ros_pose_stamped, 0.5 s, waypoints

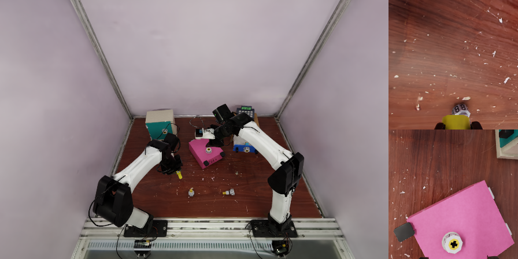R 356 4 220, 18 53 -83, 97 5 24, 43. L 244 161 113, 4 -26 -97, 33 -91 26, 21. Camera -112 59 873, 64 1 -77, 0 -100 -2
right_pose: {position: {x: 0.3557, y: 0.0039, z: 0.2198}, orientation: {x: -0.635, y: -0.715, z: -0.270, w: 0.112}}
right_gripper: {position: 0.0434}
left_pose: {position: {x: 0.2437, y: 0.1608, z: 0.1131}, orientation: {x: 0.977, y: 0.170, z: -0.002, w: 0.131}}
left_gripper: {position: 0.0209}

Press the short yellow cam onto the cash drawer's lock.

right_pose: {position: {x: 0.3810, y: 0.0488, z: 0.2750}, orientation: {x: -0.767, y: -0.438, z: -0.268, w: 0.384}}
left_pose: {position: {x: 0.3616, y: 0.1543, z: 0.2286}, orientation: {x: 0.930, y: 0.093, z: 0.249, w: 0.252}}
left_gripper: {position: 0.0000}
